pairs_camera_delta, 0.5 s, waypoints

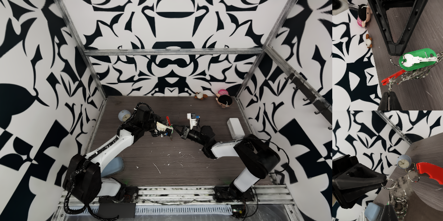R 51 93 805, -88 -38 30, 31 3 95, 1. L -14 67 808, 63 -7 77, -24 93 28, 1. Camera 885, 1 -62 -78

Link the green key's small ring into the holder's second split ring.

R: position x=-9 y=-8 z=+6 rotation rx=+0.1 ry=+0.0 rz=+0.4 grip=-1 | L: position x=-1 y=+0 z=+0 rotation rx=+0.1 ry=+0.3 rz=-0.2 grip=-1
